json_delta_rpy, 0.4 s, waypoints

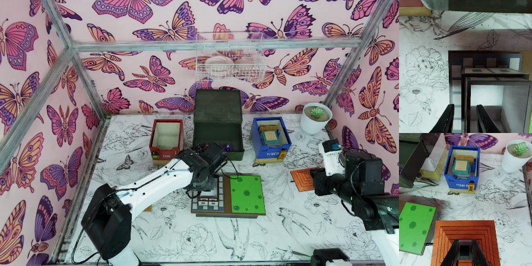R 234 -281 274, 74 10 -67, 14 -99 0, 16. L 268 77 143, 30 -2 -95, -5 -100 0, 26. Camera -123 71 906, 64 0 -77, -1 -100 -1

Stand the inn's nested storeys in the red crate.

{"right": {"position": {"x": 0.3, "y": 0.2, "z": 0.1}, "rotation": {"roll": 0.1, "pitch": -0.1, "yaw": 0.0}, "grip": 0.10}, "left": {"position": {"x": -0.8, "y": -0.2, "z": -6.7}, "rotation": {"roll": 0.0, "pitch": 0.0, "yaw": -0.1}}}
